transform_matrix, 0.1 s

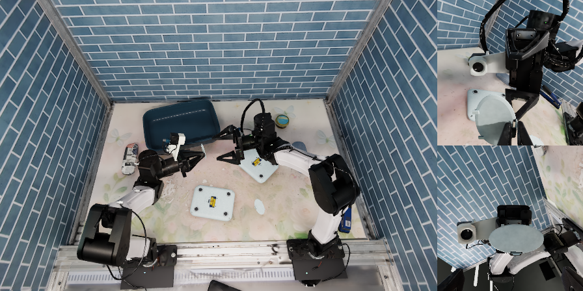R 328 37 222, -13 99 -10, -43 -15 -89, 87. L 306 100 219, 36 -93 -3, -82 -33 47, 4. Camera -112 43 980, 51 -1 -86, -4 -100 -1
right matrix: 0.892 -0.433 -0.129 0.328 0.071 -0.147 0.987 0.037 -0.446 -0.889 -0.101 0.222; gripper: 0.087
left matrix: 0.454 -0.817 0.355 0.306 0.141 -0.328 -0.934 0.100 0.880 0.474 -0.033 0.219; gripper: 0.004

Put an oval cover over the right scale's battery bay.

right matrix: 0.892 -0.433 -0.128 0.328 0.071 -0.146 0.987 0.037 -0.446 -0.890 -0.099 0.223
left matrix: 0.426 -0.835 0.348 0.306 0.145 -0.317 -0.937 0.099 0.893 0.449 -0.014 0.227; gripper: 0.000
